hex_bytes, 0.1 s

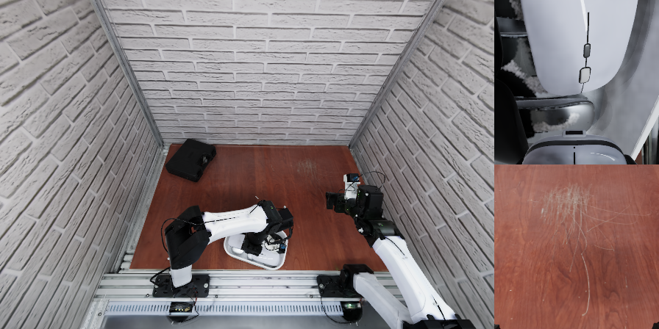R 386 690 406, 0 58 81, 100 0 0, 92. L 26 786 241, -23 97 -1, -28 -7 -96, 55. Camera 882, 2 78 63, 100 -2 0

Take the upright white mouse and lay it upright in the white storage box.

8008008008008008000047FA7FD8028008008008EE
